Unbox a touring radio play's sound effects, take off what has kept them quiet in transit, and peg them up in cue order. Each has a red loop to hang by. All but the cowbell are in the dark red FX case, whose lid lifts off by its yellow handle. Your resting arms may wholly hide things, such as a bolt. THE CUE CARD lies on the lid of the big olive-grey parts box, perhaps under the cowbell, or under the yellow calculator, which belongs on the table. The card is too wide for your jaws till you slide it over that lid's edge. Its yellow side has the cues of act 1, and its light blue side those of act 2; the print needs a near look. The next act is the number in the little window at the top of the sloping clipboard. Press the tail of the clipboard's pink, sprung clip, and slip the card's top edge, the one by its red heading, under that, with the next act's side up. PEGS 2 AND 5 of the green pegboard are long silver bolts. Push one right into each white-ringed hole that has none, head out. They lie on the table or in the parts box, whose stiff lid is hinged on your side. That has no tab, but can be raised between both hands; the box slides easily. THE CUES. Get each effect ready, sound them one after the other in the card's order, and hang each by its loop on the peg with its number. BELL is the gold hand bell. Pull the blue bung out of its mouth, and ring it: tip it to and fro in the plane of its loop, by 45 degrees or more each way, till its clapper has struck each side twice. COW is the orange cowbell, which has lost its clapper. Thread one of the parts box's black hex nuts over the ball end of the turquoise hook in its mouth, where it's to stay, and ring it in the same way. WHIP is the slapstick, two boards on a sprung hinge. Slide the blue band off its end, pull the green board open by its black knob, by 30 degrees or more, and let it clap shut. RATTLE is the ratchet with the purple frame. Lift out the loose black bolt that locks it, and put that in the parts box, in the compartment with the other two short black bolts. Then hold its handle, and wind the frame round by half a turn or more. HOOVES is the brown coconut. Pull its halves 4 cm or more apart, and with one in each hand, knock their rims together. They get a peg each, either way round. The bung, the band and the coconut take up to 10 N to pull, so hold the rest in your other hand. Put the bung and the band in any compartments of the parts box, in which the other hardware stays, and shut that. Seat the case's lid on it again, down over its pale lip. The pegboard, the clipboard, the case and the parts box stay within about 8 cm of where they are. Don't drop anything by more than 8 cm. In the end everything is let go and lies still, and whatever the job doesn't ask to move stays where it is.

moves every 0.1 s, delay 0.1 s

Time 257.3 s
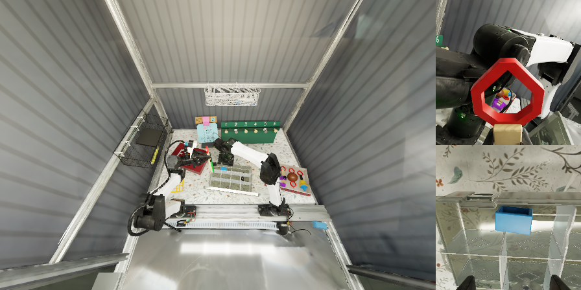C551 R508699354491599507599509492058 L485645346599487511505461408017

R487481504512495528487
R484481506513495529487
R482480506514493529493
R481478506515493529500
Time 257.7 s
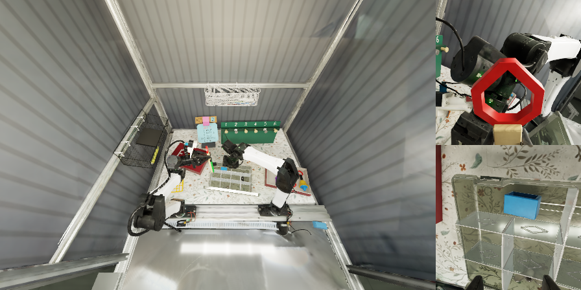C551 R509695350466593514594535498045 L485645346599487511505461408017

R481476507517492529500
R481474507518492529500
R482472507519491529500
R481469508519490530500
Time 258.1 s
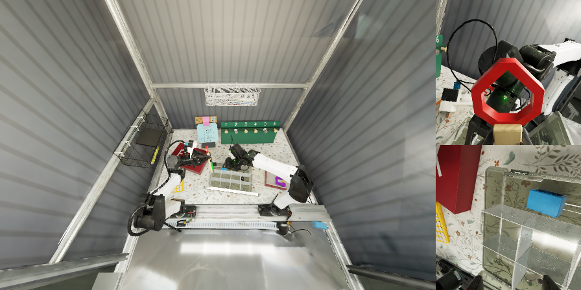C551 R508692348447582521585553507045 L485645346599487511505461408017

R482468507520490529500
R482466507522489529500
R482465505523489528500
R483463505524489528500
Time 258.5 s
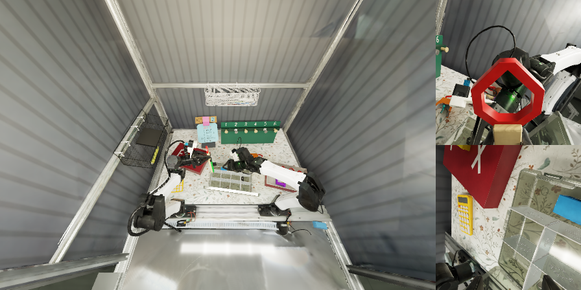C551 R506689346428565526570569521045 L485645346599487511505461408017

R484461504525489527500
R486459504526489527500
R487458503527488527500
R488457502528488527500
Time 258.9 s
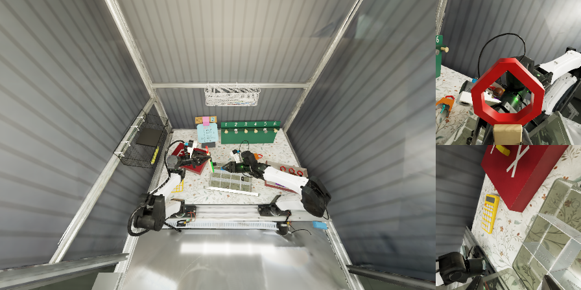C551 R504685344415545527552576538045 L485645346599487511505461408017

R489457500529488526500
R490456498530488525500
R492456497531489524500
R493459497532489523500
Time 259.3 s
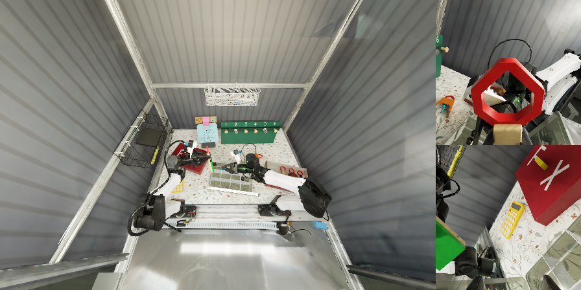C551 R502679343405522524532576557045 L485645346599487511505461408017

R495463497531490522500
R496464496532490521500
R497463494532491521500
R499463493533491521500
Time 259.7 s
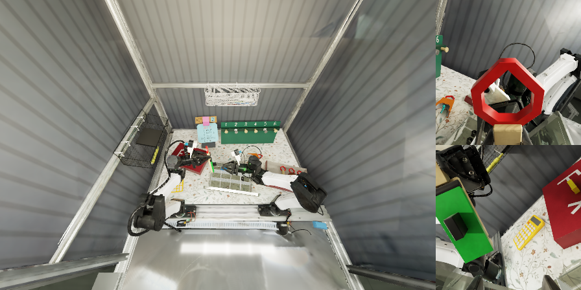C551 R500674342401501517514565575045 L485645346599487511505461408017

R500467492531492519500
R502470493528493516500
R503475494522496512500
R503481497516498509500
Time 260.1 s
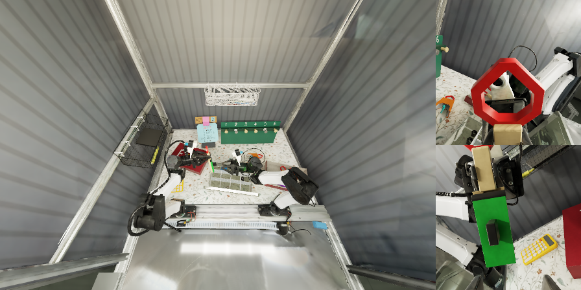C551 R499667339402483505497545589045 L485645346599487511505461408017

R502487500510500506500
R501492503507501505500
R501495504505501503500
R500496505504501503500
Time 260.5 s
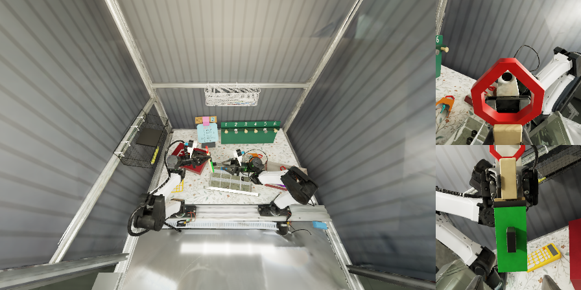C551 R499664339402479503494540592045 L485645346599487511505461408017

R501497504503501502500
R500496503503501502500
R500495502
R500496501
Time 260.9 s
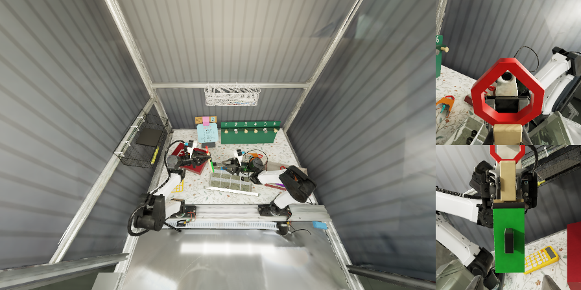C551 R500664339403478503494537593045 L485645346599487511505461408017

R499498502
R499499502
R499499502
hold
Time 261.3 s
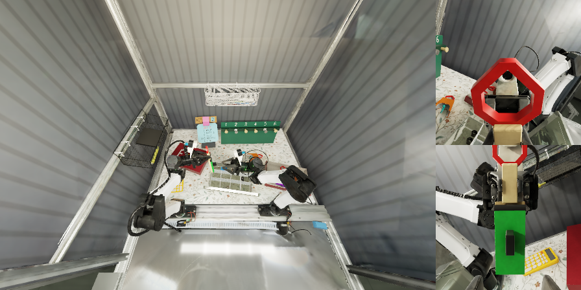C551 R499664340403477503494537593045 L485645346599487511505461408017

hold
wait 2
R492498500
R485496500499499500500
R486498500
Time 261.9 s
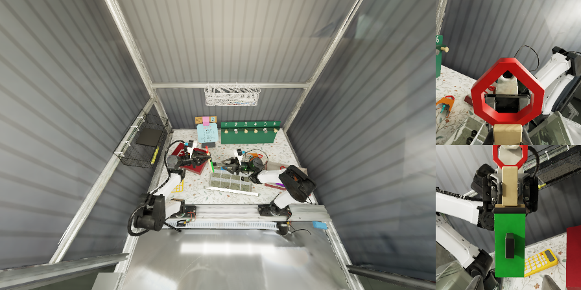C551 R498662340403476503494535593045 L485645346599487511505461408017

R484501499497499499500
R485503499496500499500
R484502499496500499500
R487502499497500499500
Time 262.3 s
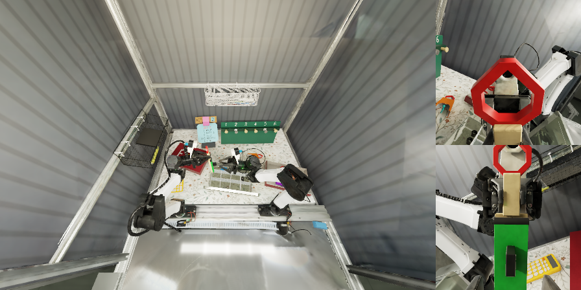C551 R494661340403475501492536593045 L485645346599487511505461408017

R489502499497500499500
R489502499497500499500
R488502499497500499500
R488502499497500499500
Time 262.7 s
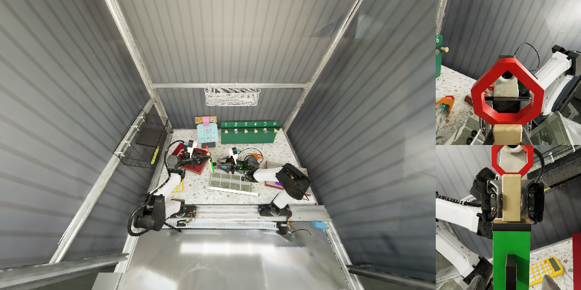C551 R492660340403475501492536593045 L485645346599487511505461408017

R489502499
R492503499
R494503499
R496504499
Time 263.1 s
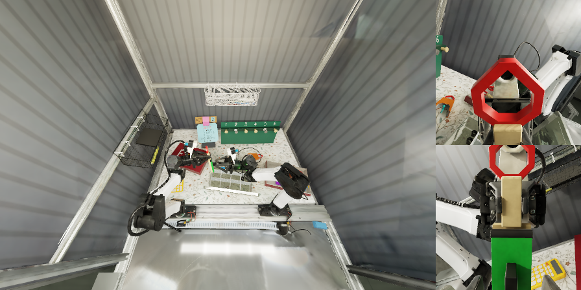C551 R490660340403475501492537593045 L485645346599487511505461408017

R496504498
R496504498
R496504498
R497503499498500499460
